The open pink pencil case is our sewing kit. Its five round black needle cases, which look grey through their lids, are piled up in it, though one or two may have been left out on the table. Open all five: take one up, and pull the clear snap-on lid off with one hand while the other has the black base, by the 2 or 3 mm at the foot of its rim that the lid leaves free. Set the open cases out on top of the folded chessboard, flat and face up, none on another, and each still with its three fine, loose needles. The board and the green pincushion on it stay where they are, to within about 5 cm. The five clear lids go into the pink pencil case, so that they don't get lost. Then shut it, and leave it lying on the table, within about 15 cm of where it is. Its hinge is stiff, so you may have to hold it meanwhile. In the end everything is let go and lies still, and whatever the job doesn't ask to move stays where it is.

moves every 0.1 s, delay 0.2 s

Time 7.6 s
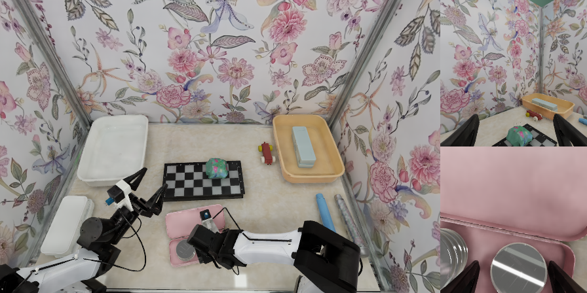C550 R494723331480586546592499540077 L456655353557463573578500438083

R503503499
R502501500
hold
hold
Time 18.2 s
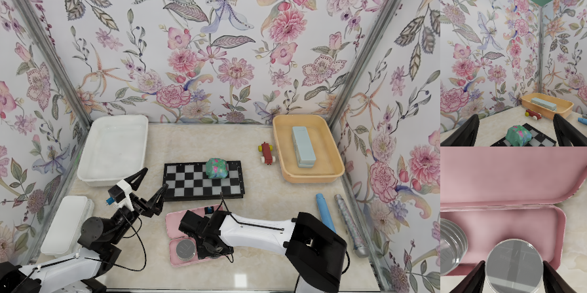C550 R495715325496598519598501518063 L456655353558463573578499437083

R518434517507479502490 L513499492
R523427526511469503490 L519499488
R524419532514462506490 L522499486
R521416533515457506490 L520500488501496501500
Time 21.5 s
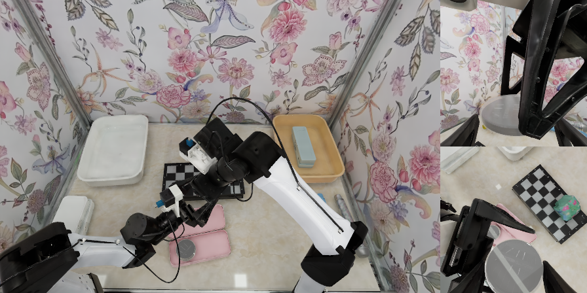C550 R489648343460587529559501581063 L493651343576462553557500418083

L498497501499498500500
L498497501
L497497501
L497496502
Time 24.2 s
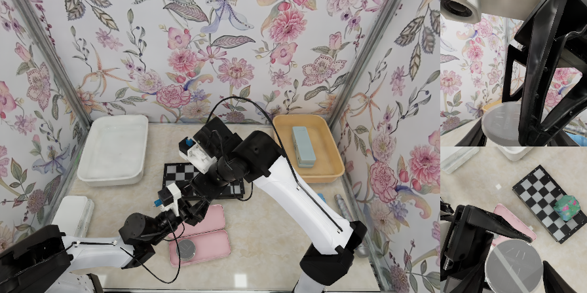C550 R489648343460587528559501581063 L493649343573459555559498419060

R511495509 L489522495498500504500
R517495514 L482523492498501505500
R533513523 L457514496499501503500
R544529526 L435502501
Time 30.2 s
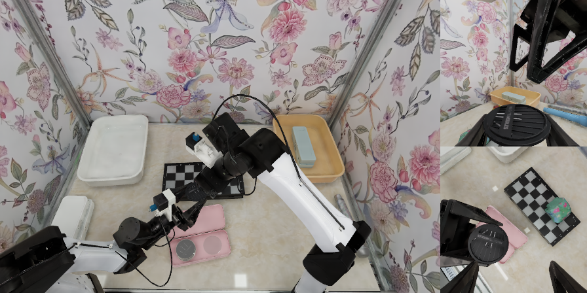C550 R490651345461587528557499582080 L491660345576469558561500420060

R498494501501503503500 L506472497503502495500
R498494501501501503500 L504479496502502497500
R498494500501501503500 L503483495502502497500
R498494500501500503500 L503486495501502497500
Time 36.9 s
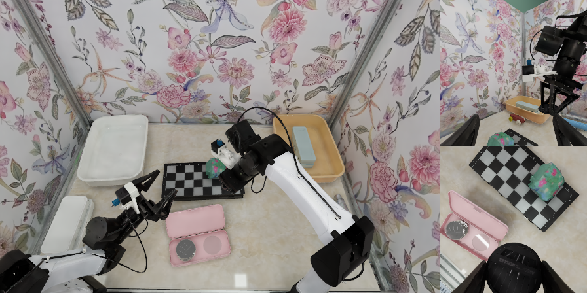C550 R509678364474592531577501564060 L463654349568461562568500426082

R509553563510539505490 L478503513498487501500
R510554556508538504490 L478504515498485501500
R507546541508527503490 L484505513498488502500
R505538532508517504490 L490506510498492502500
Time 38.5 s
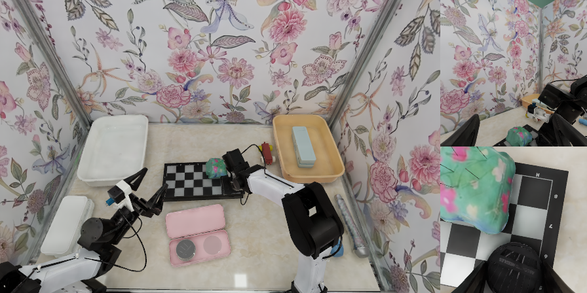C550 R513715385488587548597500524060 L456655353557462573578500438082

R503503502
R502503501
R502502501
R501502500
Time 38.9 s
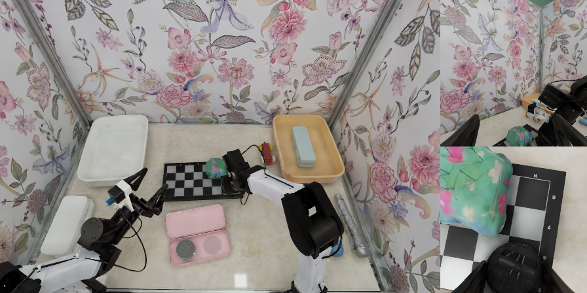C550 R514716385489587549597500523060 L456655353557462573578500438082

R501502499
R501502498
R501502498
R501502498
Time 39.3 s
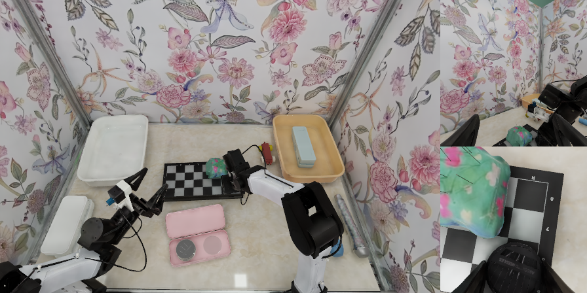C550 R514716386489586549598500522060 L456655353557462573578500438082

R501502498
R501502498
R501502498
R501502498
R501502498499500499514
R501501498499500499512
R500502498499499500509
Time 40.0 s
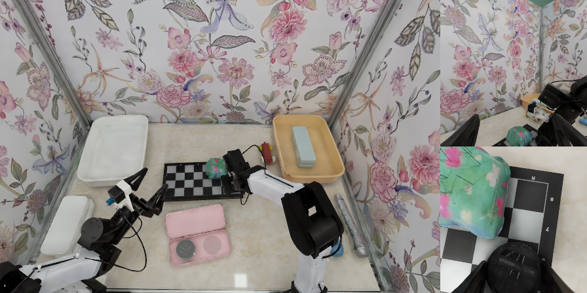C550 R514716386489586549598500522062 L456655353557462573578500438082

R499502497
R499502497
R499502497
R499491497 L493500503500498500500
R499481497 L486500507500495500500
R499466497 L475500513500490500500
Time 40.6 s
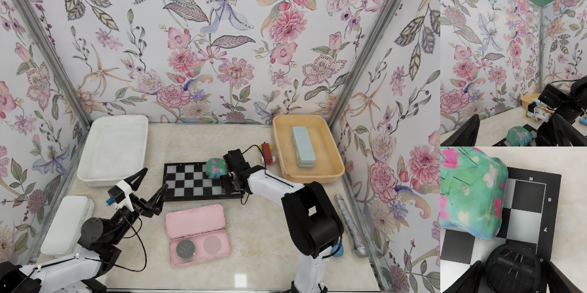C550 R514716386490586550598499522071 L456655354557462573579500439082

R498450498 L468500516500488500500
R490439493 L472500513500489500500
R482431488505498503500 L480500509500493500500
R468437468506496503505 L492500504
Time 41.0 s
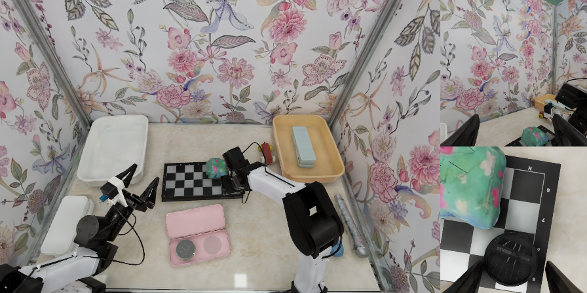C550 R515710383492590544597498522071 L445655359545462581587499451082

R456448450506494503505 L497500502
R450463437505494503500
R451476433505496503500 L502499499
R456487434504498502500 L502498499
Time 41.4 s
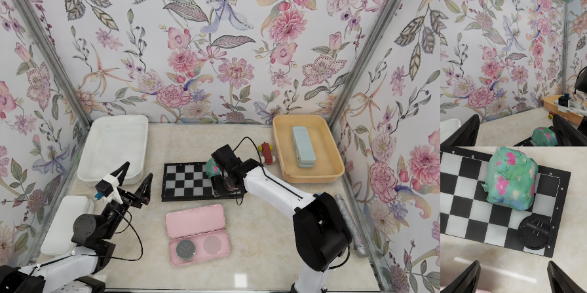C550 R500699366486589544594498533076 L443655360543463582588499453082

R456492437504499503500 L502498498
R456494440505500504500 L502498498
R455496441506500506500 L501498499
R459507449506502506500 L501498499
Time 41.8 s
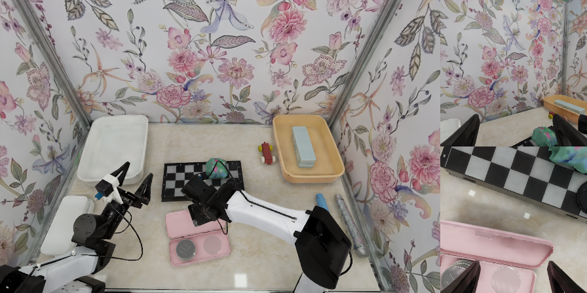C550 R486702345485590541591497541076 L443655360543463582588499453082

R462520456505504505500 L501498499
R471521474505507504500
R477515485505507505500
R484499498505506507500
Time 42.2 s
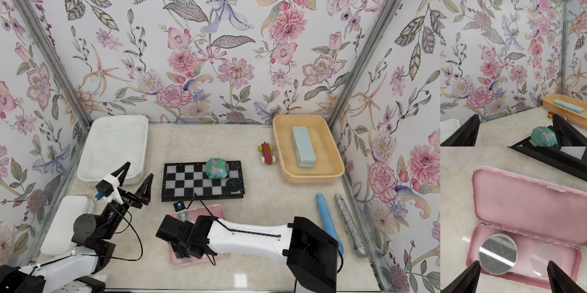C550 R476710326485590541589495544076 L443655360544463582588500452082

R487490504505505508500
R489487506505504507500
R491487505505503506500
R492488504504502505500
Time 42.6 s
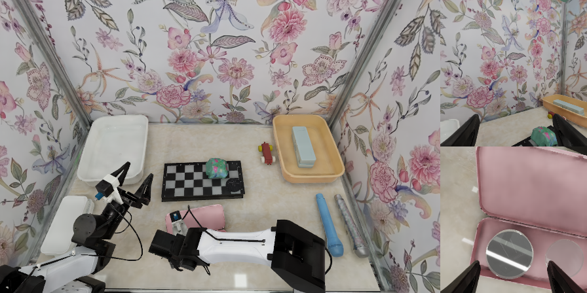C550 R474713325485589543591496540076 L443655360544463582588500452082

R492488504504501505500
R492489503504501505500
R493490502503500504500
R495491501502500503500
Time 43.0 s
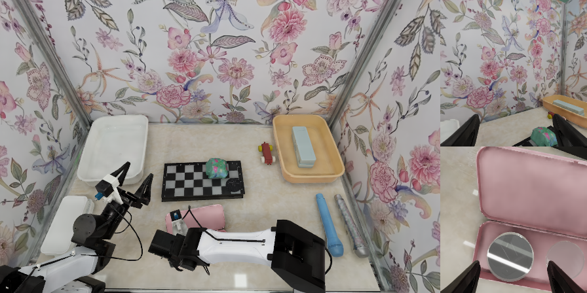C550 R473712326484588545592497539076 L443655360544463582588499452082

R496492501
R497493501
R497493501
R497493500
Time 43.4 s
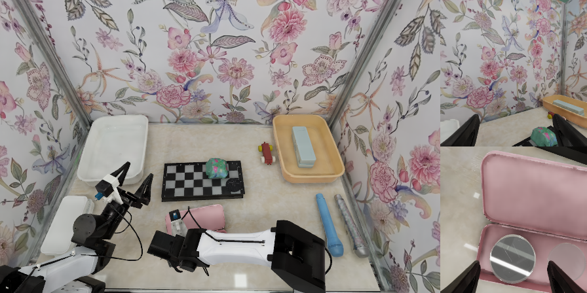C550 R472712326483587546592497539076 L443655360544463582588499452082

R497494500
R499497500
hold
R501502499
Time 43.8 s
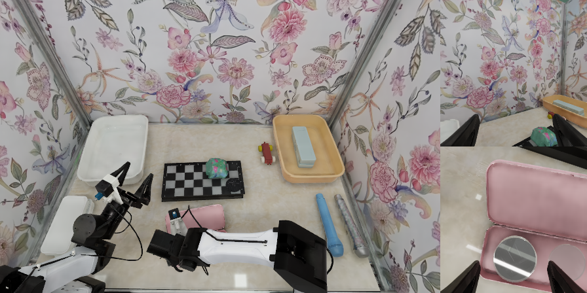C550 R471710326481586547592499539076 L443655360544463582588499452082

R501502499
R501502499
R501502499
R501502499
R501502499
R501502500
R501501500
R501501500
R502509500
R502517500
R503523500
R503528500
R502527500
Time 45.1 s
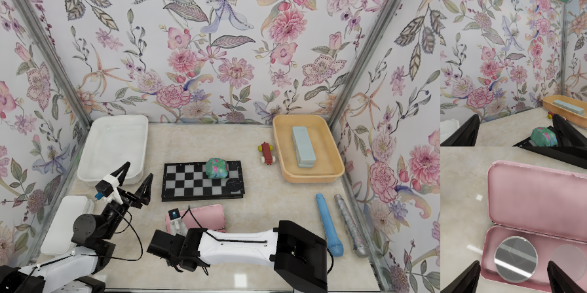C550 R472712326481586547592499539076 L443655360544463582588500452082

R500525501
R501521501
R501517501
R502515500
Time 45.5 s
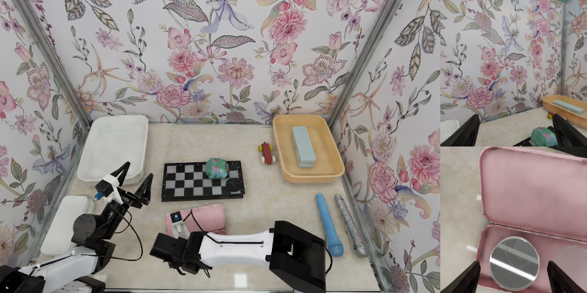C550 R472715326480586547592500539076 L443655360544463582588500452082

R503515500
R504515500499500497500
R504515500499500497500
R504513500499500497500
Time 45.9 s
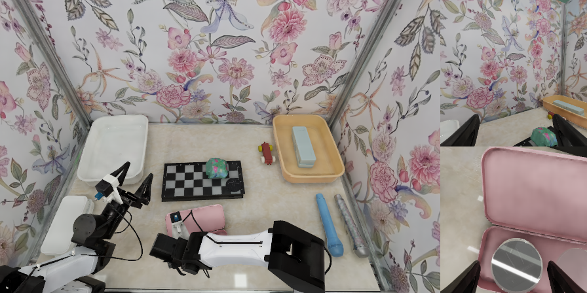C550 R472716326480586547592500539076 L443655360544462582588500452082

R503508500
R500502501
hold
hold
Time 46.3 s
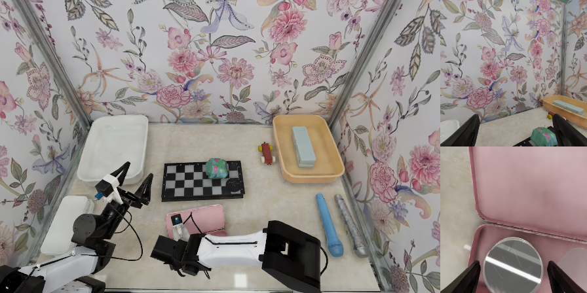C550 R472719326482587547592498539076 L443655360544462582588500452082

hold
hold
R500500499500500500473
R500500499500500500473
R500500499500500500485
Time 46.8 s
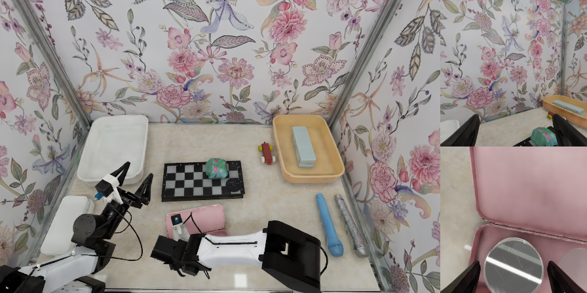C550 R472719326482587547592498539063 L443655360544462582588500452082

R500500500500500500487
R500500500500500500487
R500500500500500500487
R500488500
R500477500
R501460501
R501446502
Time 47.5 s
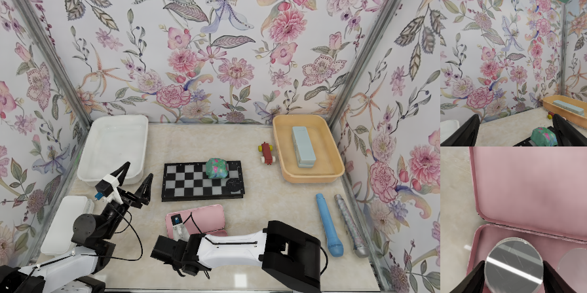C550 R473719326483587546592497539062 L443655360544462582588500452082

R510434508500495502490 L507500496
R520429512500491502490 L514500492500502500500
R538427523500484501490 L527501485500505500500
R549426528500478500490 L533504482499505501500
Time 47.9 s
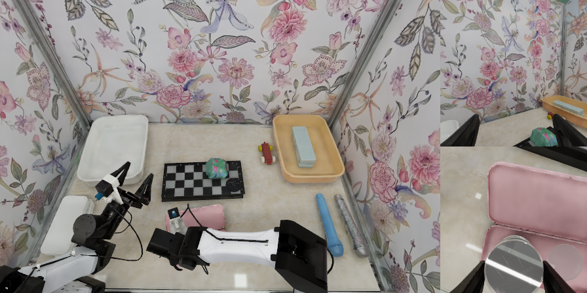C550 R475702329479587545591499543062 L447654358546461579586499449082

R554426530500473499490 L536507481498505502500
R553427528500469499490 L534508482498503503500
R548427525500465499490 L532510485497502503500
R547429521500462498490 L532510486497502503500
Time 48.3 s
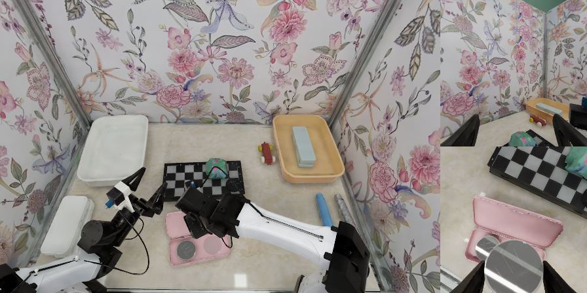C550 R492679343471586541582500557062 L460653349555459573579499439082

R527428514499467498490 L542509482498512503500
R506429506499472498490 L551505476499522502500
R477452487497479498490 L560502487500522501500
R466477472494486497490 L566501497500520501500
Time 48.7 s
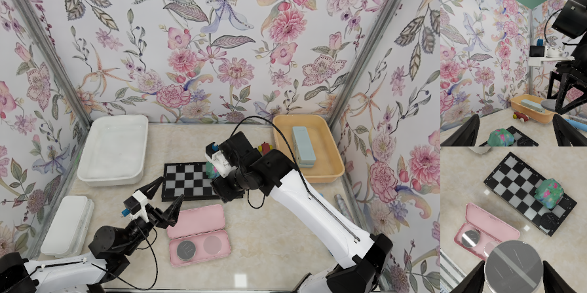C550 R499653355461584538567497574062 L475655343566463565570499428082

R472497464493492496490 L555501505501513500500
R479501469495496498490 L538500506501507499500
R493499483497501499490 L518500502501503499500
R499496493 L508501499
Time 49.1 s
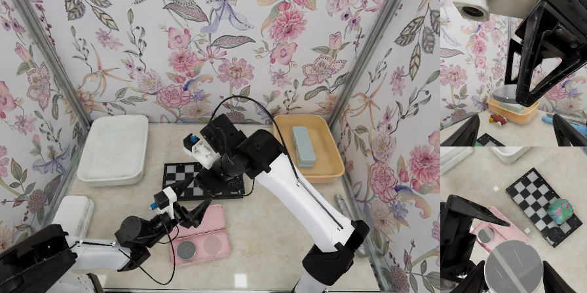C550 R489651346460587529557499582062 L491655345574463556560500420082

R501495497 L503503498
R500494498 L503505498
R500494498 L503506498
R499494498 L503506499
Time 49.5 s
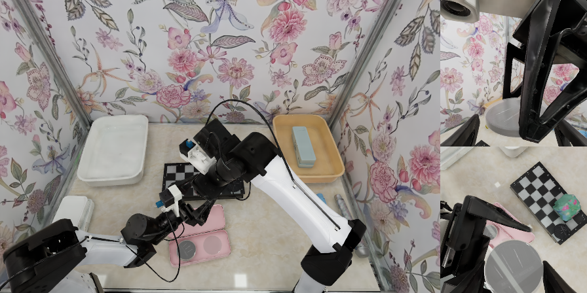C550 R489652345461588528559500581062 L493654345574461555559500420082

R500496498 L502506500
R500497499 L501504501
R500498500 L500503500
hold
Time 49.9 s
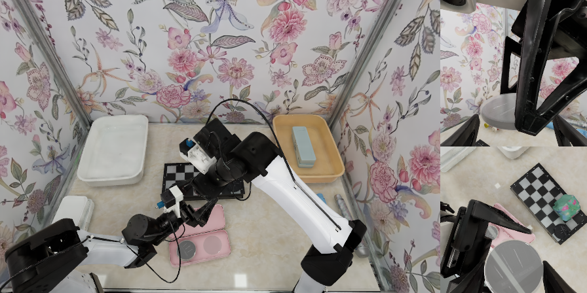C550 R489651345461587529559500580062 L493655345575462555559500419082

hold
hold
hold
hold
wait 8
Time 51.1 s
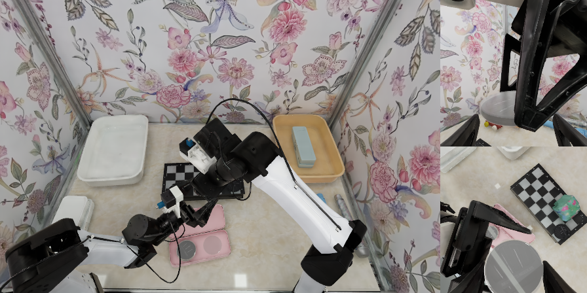C550 R489650345461587529559500580062 L493655345575462555559500419082

hold
L500497501
L500494501
L500492501499500499500
L499489501
L499486501
L499485501
L499486502
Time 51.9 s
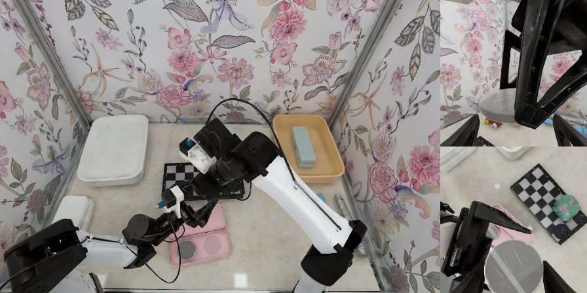C550 R489650345461587529559500580062 L493655345575464555559499419082

L500486502
L500486502
L499485502501500497500
L499485502501500497500
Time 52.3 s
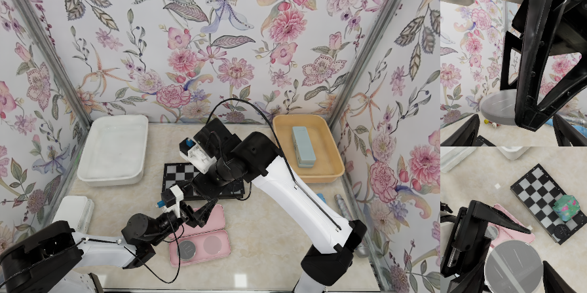C550 R489650345461587529559500580062 L493655345576465555559499419082

L499485502501500497500
L499487501501500497500
L500494500
hold
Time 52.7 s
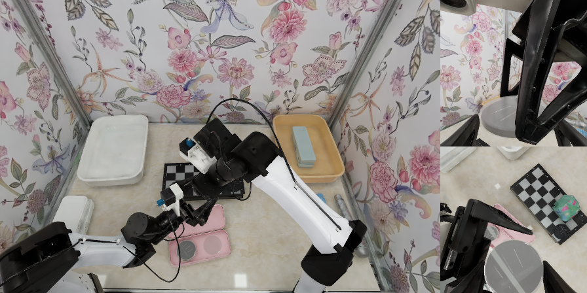C550 R489650345461587529559500580062 L493652345575462555558498419082

hold
hold
hold
hold
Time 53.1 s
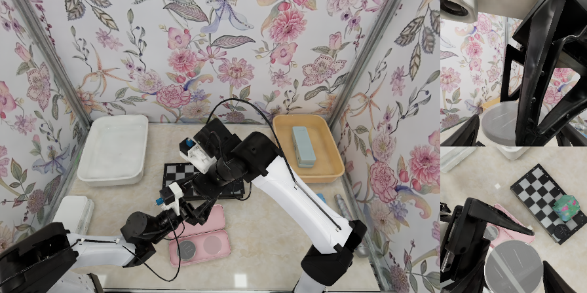C550 R489650345461587529559500580062 L493652345575463555558498419082

L500500500500500500471
L500500500500500500471
L500500500500500500485
L500499500500500500494
L500500500500500500493
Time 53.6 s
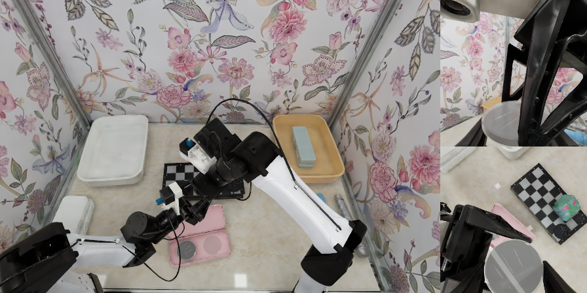C550 R489650345461587529559500580062 L493652345575463555559498419060

L500500500500500500493
hold
L500500500500500500504
hold
L500500500500500500490
R500497500 L500503500
R500494500 L500506500500500500504
R501493501 L498509499
R503494502 L497514498
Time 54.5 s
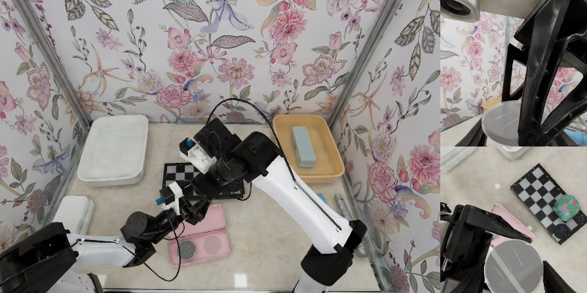C550 R489649345460587529559500580062 L493651345574462555559498419060

R508502505499500497490 L491516495499500502490
R512508508497500496490 L485515491
R527522517497500496490 L461510489501501501504
R539532523497499496490 L438502489503501500500
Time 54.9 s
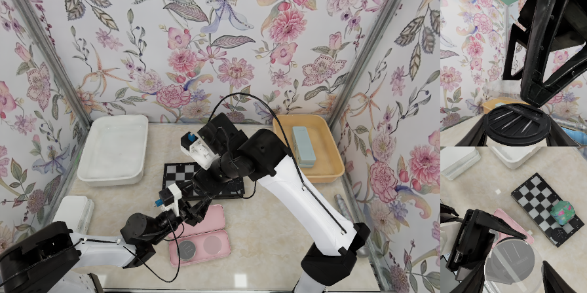C550 R490645346458585532560500580062 L492655344575464555559498419060

R534556511497502497490 L430497502503499499500
R519568498499504500490 L440500512502499500490
R495577481501510503490 L465510515498498503490
R481575479504518504490 L479518511495497504504
